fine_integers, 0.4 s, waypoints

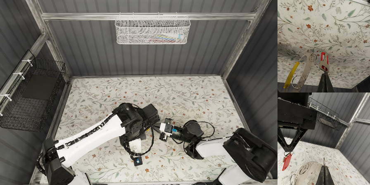R 235 9 214, 26 96 13, 87 -29 40, 2. L 173 89 203, 16 4 -99, -22 98 1, 2. Camera -121 56 884, 63 0 -77, -2 -100 -1
23498,945,21360,-11320,-13078,-17824,175,17282,8901,20345,-3288,29600,395,159

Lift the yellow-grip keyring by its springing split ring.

22141,908,20707,-7819,-16937,-19047,0,17275,8917,20337,-3295,29608,415,0
